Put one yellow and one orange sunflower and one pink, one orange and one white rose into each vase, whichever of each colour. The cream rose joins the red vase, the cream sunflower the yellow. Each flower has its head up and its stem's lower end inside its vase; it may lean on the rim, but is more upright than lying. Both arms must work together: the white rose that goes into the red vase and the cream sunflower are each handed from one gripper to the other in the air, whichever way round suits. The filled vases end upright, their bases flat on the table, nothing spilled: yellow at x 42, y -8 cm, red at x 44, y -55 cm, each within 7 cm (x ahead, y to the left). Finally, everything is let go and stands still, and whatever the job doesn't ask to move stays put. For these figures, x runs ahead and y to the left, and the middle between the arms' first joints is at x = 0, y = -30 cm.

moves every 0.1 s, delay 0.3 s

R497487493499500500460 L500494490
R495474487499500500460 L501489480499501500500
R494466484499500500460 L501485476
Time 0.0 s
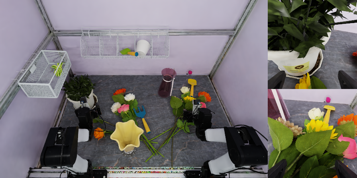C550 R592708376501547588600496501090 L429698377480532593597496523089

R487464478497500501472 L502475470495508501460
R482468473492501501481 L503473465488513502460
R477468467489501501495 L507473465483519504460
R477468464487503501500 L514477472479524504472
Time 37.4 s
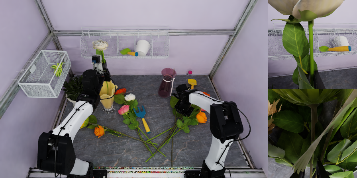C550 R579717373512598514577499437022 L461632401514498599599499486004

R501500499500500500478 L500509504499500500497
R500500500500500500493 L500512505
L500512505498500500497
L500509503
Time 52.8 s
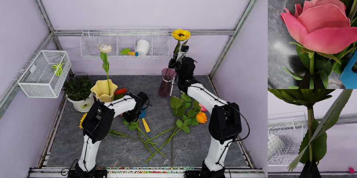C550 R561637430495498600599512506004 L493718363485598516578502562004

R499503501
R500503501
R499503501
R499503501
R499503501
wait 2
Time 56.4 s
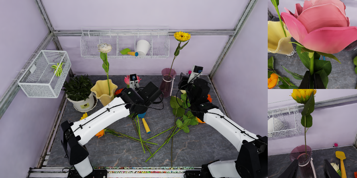C550 R572647394501512599598517497048 L499650362487560579599500517004

R518519499484509506500 L480434510520503497497
R517523499484509505500 L480436509520503496497
R517526498483509505500 L479433507520503496497
R517525498482509505500 L478432507520504495497
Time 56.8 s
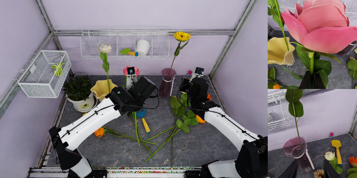C550 R575653394507526596597522487048 L497637364494550586600498508004

R517522498483508505500 L479435506519504495497
R517522496483508505500 L480434506520505494497
R517524494483508506500 L481433504520505494497
R515523494483507506500 L481433503520505494497
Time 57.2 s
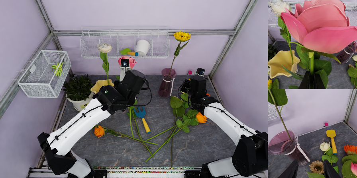C550 R580662394514542590594524475048 L491624367496539592600499504004

R514524494483507506500 L480432502520505494497
R513524494483507506500 L478431502521506494497
R512523493483506506500 L478433500520506494497
R513523492483507506500 L477432499521506494497
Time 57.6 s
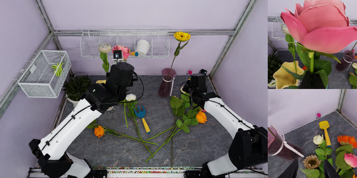C550 R585669394519556581590524462048 L485612369500528596600498501004

R513522491482507507500 L477430498522507495497
R512521491483506507500 L477432497522506495497
R512522490482506507478 L476432496523507496497
R513524488481507507478 L476431495524507497497
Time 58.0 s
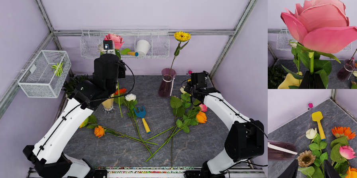C550 R590677394522568569585522452048 L478601373503518598600498498004

R511522489482506506488 L477434494524507497497
R513525487480507507500 L476434495526508498497
R514526486479508508500 L475437496527508500497
R511520487482506507500 L481444493524507500497
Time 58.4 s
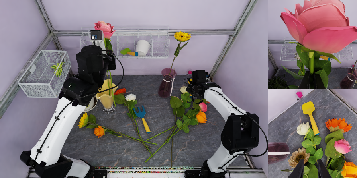C550 R595684394523579556579519442026 L470590376505507600600498495004

R510521485482506507500 L487456493522508502497
R508519484482505507500 L492467495520508503497
R508518487482506506500 L490475497519506503497
R508517486483505506500 L493479496517505503497
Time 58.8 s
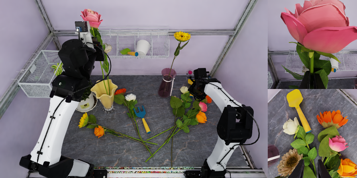C550 R600692393522589541573513433026 L461581380508494599600500492004

R505514485485504505500 L498477491516505502497
R503511485487503505500 L499473487516504501497
R502508487489503504500 L498472485516503500497
R501507488490503504500 L496473485515502500497
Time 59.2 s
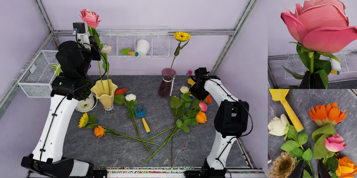C550 R603698393519594528568507427026 L458583385512490599599503488004

R501506488490502503500 L495475486514501500497
R502506488490502503500 L495476487513501500497
R502505489491502503500 L496476487513501500497
R501502489492501503500 L497474485513501500497
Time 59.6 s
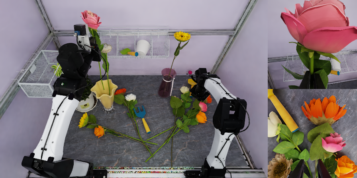C550 R604702392518596520566504425026 L458585386514487598599505486004

R500500489494501502500 L497472484512501500497
R498498489495500502500 L497471483512501500497
R498498489495500502500 L497471483512501500497
R498497490495500502500 L497471483512501500497
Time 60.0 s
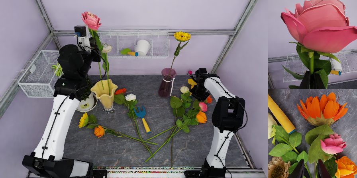C550 R605704392517597517564502423026 L458586387514487598599505486004

R498497490495500502500 L497473484511501499497
R499497491496500501500 L499480489509500499497
R500499493497500501500 L500489496505500499497
R500500495 L501498502
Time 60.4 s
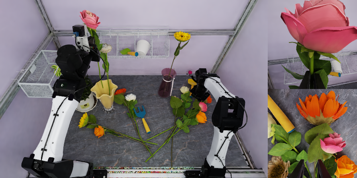C550 R605703392516598515564502423026 L457583385515482597599506486004

R500500498 L501504504
L501505504
L501505504
L501505504
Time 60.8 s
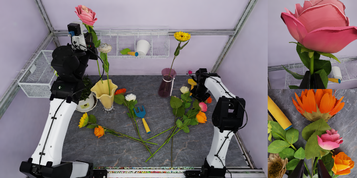C550 R605703390515598512564500423026 L457577382515475596599506486004

L501504504
L500503503
L500502501
hold
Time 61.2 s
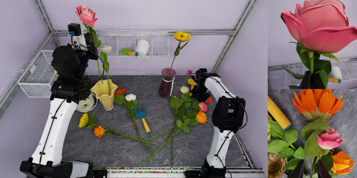C550 R605703389515598512564500423026 L457578382515475596599506486004

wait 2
L501514504498500501497
L504527509497500502497
L506539513495500503497
L506537512497500503497
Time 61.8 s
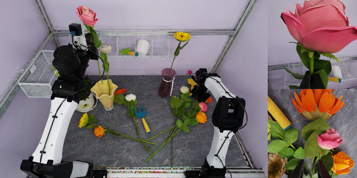C550 R605703389515598512564500423026 L457579383515476596599506486004

L507529509500500503497
L507525507501500503497
R493508492500502500500 L507524506502500502497
R486516485500503500500 L506525507502499502497
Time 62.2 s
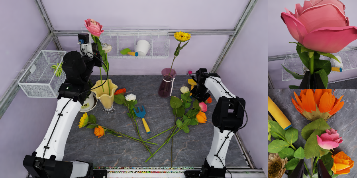C550 R605703389515598512564500423026 L458595389516487598599508485004

R488515484499503500500 L506526508501499502497
R490504491 L506526509501499503497
R496492501504502499500 L504514507503499502497
R500500501505502499500 L504516508502499502497
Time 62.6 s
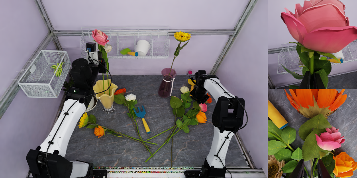C550 R603708387514599509563498422026 L461609392517493598598510484004

R500508499504501499500 L504515507
R500514497 L505516507502499501497
R500509499 L504511506
R500507501 L503507505502499501497
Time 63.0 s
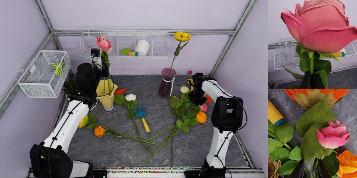C550 R602710386514599509562499421026 L462617395517495598598512484004

R500508501 L502505504
R500510498 L502506503502500501497
R499511496 L503508504
R499511496 L503507504
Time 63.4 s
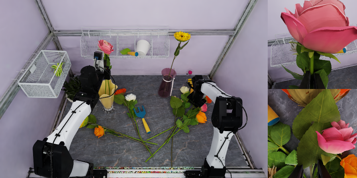C550 R602714386514598511562500421026 L463623397516497599598512484004

R500511496 L503506503502500501497
R500511496 L503505503
R499512496 L504505503501500501497
R499512495 L503503502
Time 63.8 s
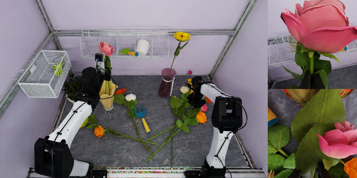C550 R602716386515598512562501421026 L463626397516498599598513484004

R499510494 L503500501
R499509494 L502499501
R499509494 L502499501
R499509493497500499500 L501498501
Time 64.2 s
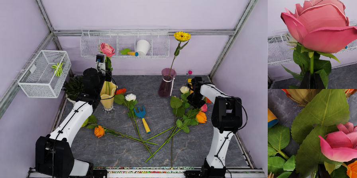C550 R602717387515598513562502421026 L464628398516499599598513484004

R499509493497500499500 L501498501
R500508494
R500506496
R500503498
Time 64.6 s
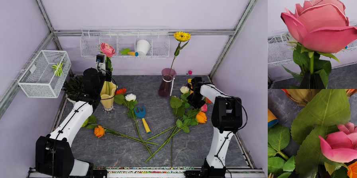C550 R602718387515598513561501421026 L464628398516498599598513484004

hold
hold
hold
R501500500500500500474 L501507501
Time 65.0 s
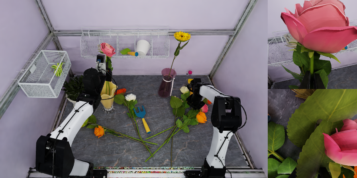C550 R601720385515598511562500421026 L464628398516497599598514484004

R501500500500500500474 L502511503499500501497
R500500500500500500491 L502514504
L502511504
L501507502500500501497
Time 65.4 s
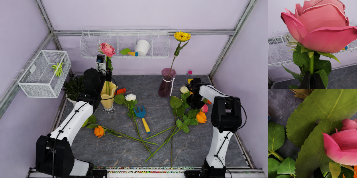C550 R602720385515598511562499421005 L464629398516497599598514484004

L501505502
L501505502500500500497
L501506502
L501504501
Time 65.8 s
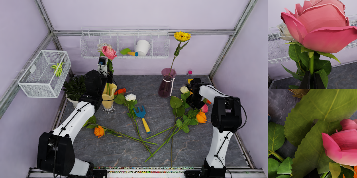C550 R602720385516598511562499421001 L465633400516499599598515484004

hold
hold
hold
hold
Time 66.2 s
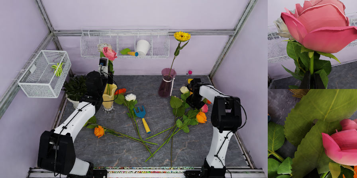C550 R602720385516598511562499421001 L465635400516500599598515484004

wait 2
R500500500500500500523
R500500500500500500523
R500500500500500500516
hold
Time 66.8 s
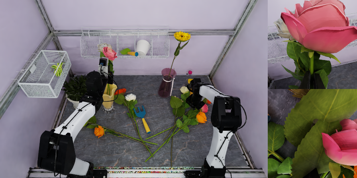C550 R602720385516598511562499421004 L465635400516499599598515484004

hold
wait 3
R500497500 L500500500500500500531
R500494500 L500500500500500500531
R500491500 L500500500500500500522
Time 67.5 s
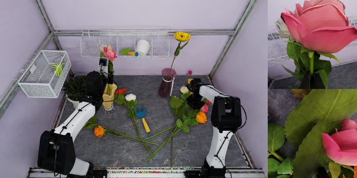C550 R602720385516598511562499421023 L465635400516499599598515484004

R500491501
R500491502
R500491503
R500491503
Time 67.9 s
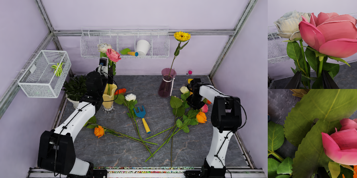C550 R602720385516598511562499421023 L465635400516499599598515484034

R500491504
R500491504
R500491504
R500492504
R500494502
R500495502
